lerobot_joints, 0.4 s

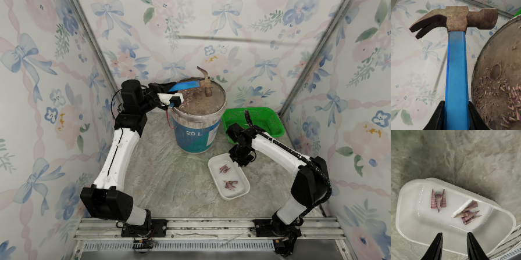R joints 32 98 83 -74 1 80, 270 -142 139, 3 0 -100, -74 -67 -2, 29. L joints -6 85 94 -10 37 75, 430 160 479, 72 -69 -2, -20 -19 -96, 25. Camera -119 78 884, 63 -1 -78, 0 -100 1
{"right_j1.pos": 31.8, "right_j2.pos": 97.7, "right_j3.pos": 83.0, "right_j4.pos": -73.5, "right_j5.pos": 0.9, "right_j6.pos": 79.9, "right_grip.pos": 32, "left_j1.pos": -5.6, "left_j2.pos": 85.2, "left_j3.pos": 94.0, "left_j4.pos": -9.7, "left_j5.pos": 37.3, "left_j6.pos": 74.8, "left_grip.pos": 27}

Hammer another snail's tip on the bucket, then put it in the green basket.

{"right_j1.pos": 39.0, "right_j2.pos": 91.9, "right_j3.pos": 71.4, "right_j4.pos": -69.2, "right_j5.pos": 3.2, "right_j6.pos": 98.9, "right_grip.pos": 32, "left_j1.pos": -5.6, "left_j2.pos": 85.2, "left_j3.pos": 94.0, "left_j4.pos": -9.7, "left_j5.pos": 37.3, "left_j6.pos": 74.8, "left_grip.pos": 0}
